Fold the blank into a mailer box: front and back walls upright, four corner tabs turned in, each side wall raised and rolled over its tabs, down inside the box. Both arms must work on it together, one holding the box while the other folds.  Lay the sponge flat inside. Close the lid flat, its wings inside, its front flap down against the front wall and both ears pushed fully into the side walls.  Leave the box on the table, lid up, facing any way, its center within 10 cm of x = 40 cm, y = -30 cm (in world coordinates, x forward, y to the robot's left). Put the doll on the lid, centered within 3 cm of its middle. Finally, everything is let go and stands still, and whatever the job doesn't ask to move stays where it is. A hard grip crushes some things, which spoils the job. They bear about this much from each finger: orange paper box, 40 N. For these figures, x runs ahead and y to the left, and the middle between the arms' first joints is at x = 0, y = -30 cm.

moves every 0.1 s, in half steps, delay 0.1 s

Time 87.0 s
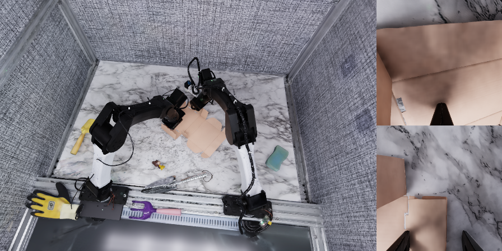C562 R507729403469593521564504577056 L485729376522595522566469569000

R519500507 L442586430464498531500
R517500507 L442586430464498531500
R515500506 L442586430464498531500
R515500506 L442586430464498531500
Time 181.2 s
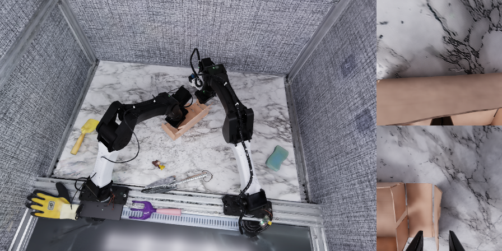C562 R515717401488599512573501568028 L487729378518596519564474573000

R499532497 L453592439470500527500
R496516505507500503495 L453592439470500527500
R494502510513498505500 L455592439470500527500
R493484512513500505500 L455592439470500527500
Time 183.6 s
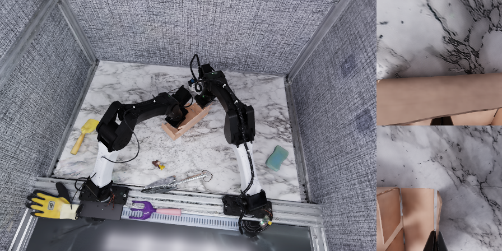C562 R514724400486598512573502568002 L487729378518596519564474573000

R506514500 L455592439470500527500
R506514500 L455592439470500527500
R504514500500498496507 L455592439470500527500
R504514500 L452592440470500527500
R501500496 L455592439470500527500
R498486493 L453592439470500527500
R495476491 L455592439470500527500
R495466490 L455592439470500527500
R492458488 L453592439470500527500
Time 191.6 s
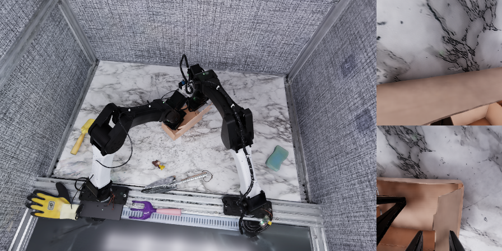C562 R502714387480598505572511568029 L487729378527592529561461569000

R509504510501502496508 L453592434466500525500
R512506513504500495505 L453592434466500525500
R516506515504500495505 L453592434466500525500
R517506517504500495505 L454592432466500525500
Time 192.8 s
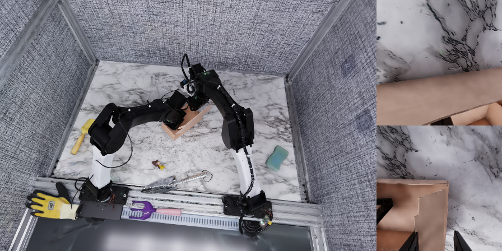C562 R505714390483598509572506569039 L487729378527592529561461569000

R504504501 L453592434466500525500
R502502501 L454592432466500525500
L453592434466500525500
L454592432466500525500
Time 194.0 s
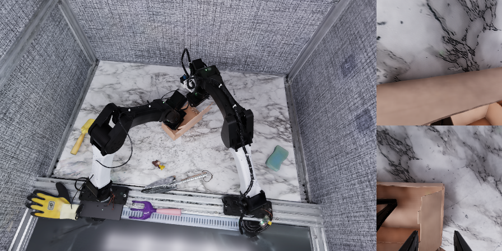C562 R504708392482598512572505569039 L487729378527592529561461569000

R528504507493502495500 L453594434466500525500
R523500511 L453592434466500525500
R520496504 L453592434467500524500
R508502497 L453594434466500525500
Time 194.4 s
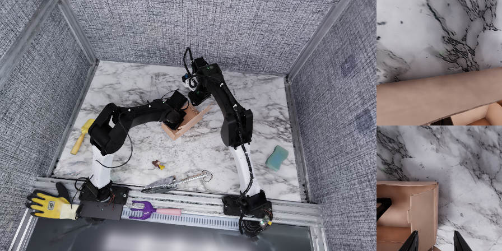C562 R506709394483598510573505568039 L487729378527592529561461569000

R500512496 L454594432466500525500
R498522495 L454592432466500525500
R495520496 L454592432466500525500
R487506499507498503500 L453594434466500525500
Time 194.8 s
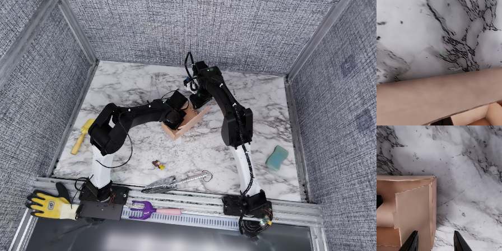C562 R509714392485599506573507568039 L487729378527592529561461569000

R482494502509498504500 L453594434466500525500
R478486500511498504500 L453592434466500525500
R478484500513498505500 L454592432466500525500
R478476500511500504500 L454592432466500525500
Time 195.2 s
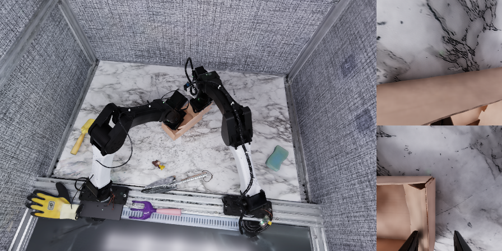C562 R509723391486599504573508568039 L487729378527592529561461569000

R480474503513500505500 L454592432466500525500
R482470508512500507500 L453592434466500525500
R485476505510500506500 L453592434466500525500
R485468505510502506500 L453592434466500525500
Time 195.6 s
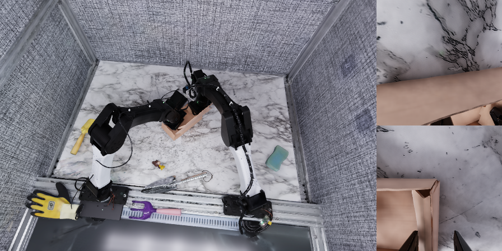C562 R508726390486599504573507568039 L487729378527592529561461569000

R487470506510502506500 L454592432466500525500
R489470506509502506500 L454592432466500525500
R490468509509502506500 L454594432466500525500
R492470510509502506500 L453594434466500525500
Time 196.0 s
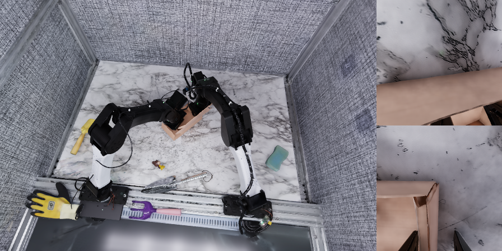C562 R508729390486599504573507568039 L487729378527592529561461569000

R491470507509500506500 L453592434466500525500
R490470505509500506500 L453592434466500525500
R488468502507500505500 L454594432466500525500
R490468503507500505500 L454594432466500525500
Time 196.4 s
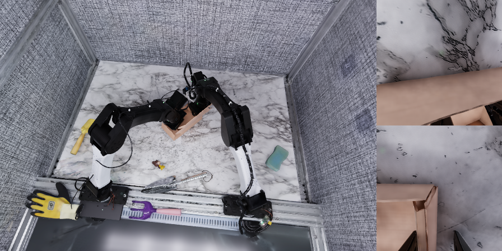C562 R508729391486599506573507568039 L487729378527592529561461569000

R490468503507500505500 L453594434466500525500
R490468503507500505500 L453592434466500525500
R490468503505500504500 L453592434466500525500
R492470503505502504500 L454592432466500525500
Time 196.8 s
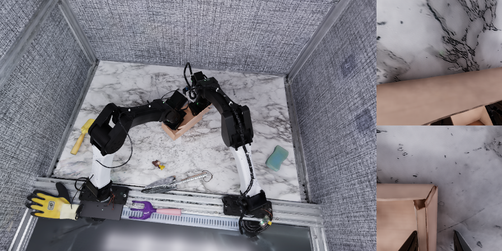C562 R508728391485599507573506568039 L487729378527592529561461569000

R495478502 L454592432466500525500
R495486502 L453592434466500525500
R496494500 L453592434466500525500
L453594434466500525500
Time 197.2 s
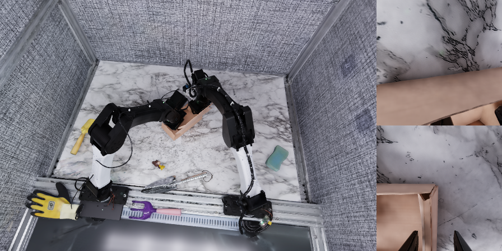C562 R507725392484598509573506568039 L487729378527592529561461569000

L454592432466500525500
L454592432466500525500
L454592432466500525500
R499504497 L453592434466500525500
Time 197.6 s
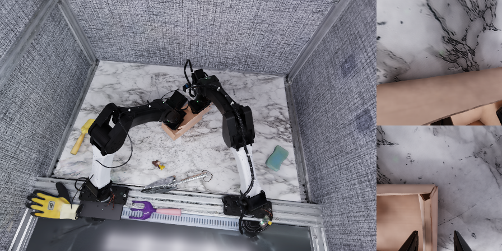C562 R507724392483598509573506568039 L487729378527592529561461569000

R501506498 L453592434466500525500
R501506498 L453594434466500525500
R501506498 L454592432466500525500
R501506498 L453592434466500525500
R497510497502498494495 L453592434466500525500
R493512495506498491495 L453592434466500525500
R493514495508500490494 L454592432466500525500
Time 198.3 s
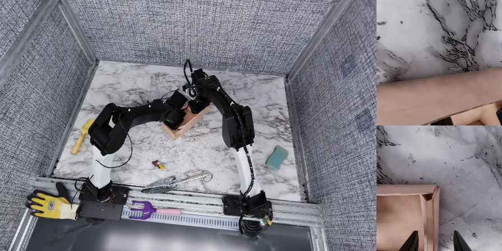C562 R506724391484598509573506568037 L487729378527592529561461569000

R500514496506500491494 L454594432466500525500
R507506503507502494494 L453592434466500525500
R510494513508502497494 L453592434466500525500
R511494511508502497494 L453594434466500525500
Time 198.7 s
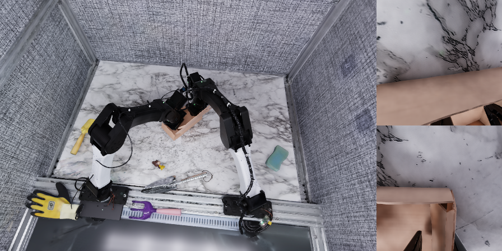C562 R505727390486599509572503569030 L487729378527592529561461569000

R512492509505502498494 L455592433466500525500
R512492509505502498494 L454592432466500525500
R509492506503502497494 L454592432466500525500
R506494502503502499494 L453592434466500525500
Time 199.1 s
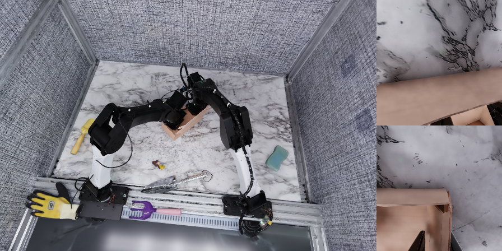C562 R505727390487599511572502569023 L487729378527592529561461569000

R504496501503502499494 L453592434466500525500
R502498501500500500494 L453592434466500525500
R500500500500500500494 L454592432466500525500
R499502502500500500494 L453592434466500525500
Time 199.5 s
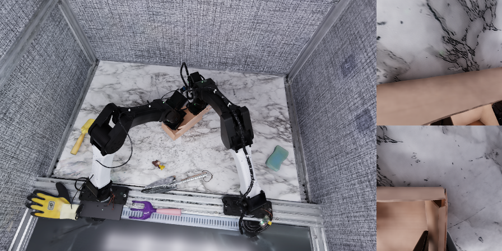C562 R506726391488599512572500569016 L487729378527592529561461569000

R498500499499500502494 L454592432466500525500
R496502499499500502495 L453592434466500525500
R494502498499500502495 L454592432466500525500
R497502497 L453592434466500525500
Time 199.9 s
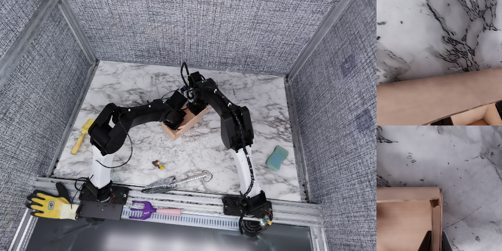C562 R506726391489598513573499569009 L487729378527592529561461569000

R497502497 L453592434466500525500
R497502497 L453594434466500525500
R497502497 L454592432466500525500
R497502497 L454592432466500525500
R497502497497498501507 L453592434466500525500
R497502497 L453592434466500525500
R497502497 L453592434466500525500
R497500497 L454592432466500525500
R497502497 L454594432466500525500
R497500497 L454594432466500525500
R496500499 L453592434466500525500
R496500499 L453592434466500525500
R496500499 L453592434466500525500
L454592432466500525500
L454592432466500525500
R496500499499500502516 L453592434466500525500
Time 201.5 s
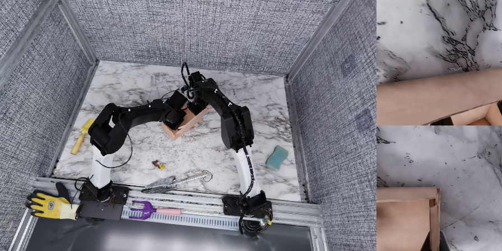C562 R506726391488598513573500568006 L487729378527592529561461569000

R496500499499500502516 L453592434466500525500
R499502502500500500511 L453592434466500525500
R506504507 L454594432466500525500
R506504507504500495500 L454592432466500525500
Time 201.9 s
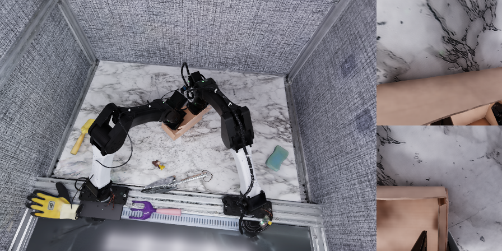C562 R505726390486598511573503569020 L487729378527592529561461569000

R509506506504502495500 L454592432466500525500
R511490504 L460576443472500521500
R513474505501502496500 L466560455478500517500
R514458503499502497500 L473544464482500514500
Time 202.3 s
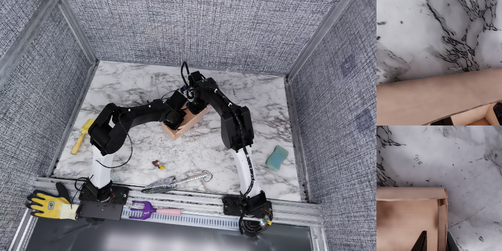C562 R505725390486598511573503569020 L487729378527592529561461569000

R514446503 L482528474487500510500
R517446500498500499500 L489512483491500505500
R520454493494500500500 L497496492497500503500
R508466486490500505496 L494472489494502504500
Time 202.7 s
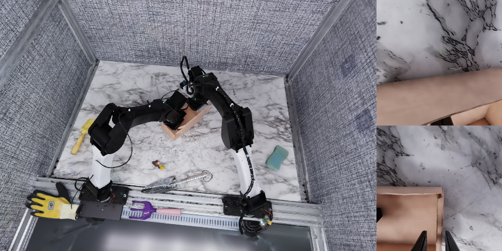C562 R504717392485598513572502569020 L487729378527592529561461569000

R498478482487502512500 L491448486492502503500
R491494475483502515495 L488426482490504505500
R485502473480502518495 L492402488494506500500
R482500476481504521495 L498382499500506496500
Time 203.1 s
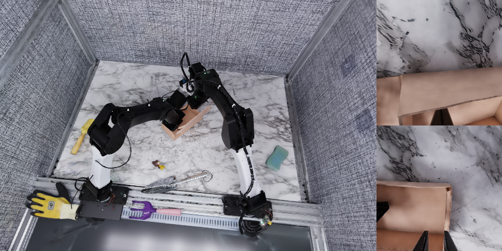C562 R503713390481598509571508570017 L485728374522595523563468571000

R479498477481504521495 L499376502500506494500
R482514480479506520495 L485406483494506504514
R485530483479506522495 L470436467489508513510
R487546484476506523495 L457460451481510521515
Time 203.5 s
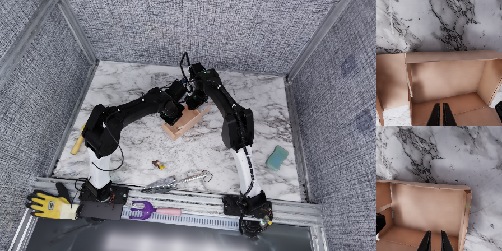C562 R499712386470595502569520570010 L484714373522596519565471570008

R491560484472506521495 L454466448480512524508
R496570488477506515495 L459470456485510522512
R498572493484506509500 L463478462488510519507
R502570494490504505500 L465488465489508517510
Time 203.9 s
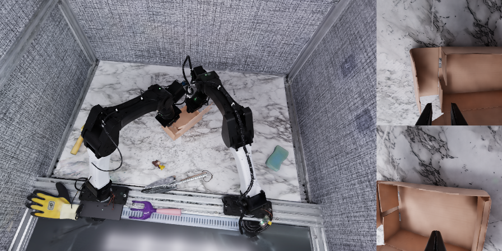C562 R497716385462592494567532567000 L478713366512599508570486570022

R502568501492504503500 L468492466491510518507
R504558501495504502500 L476490478495508513500
R506548502495506502500 L485488488499504508500
R506540500496504500500 L491488494
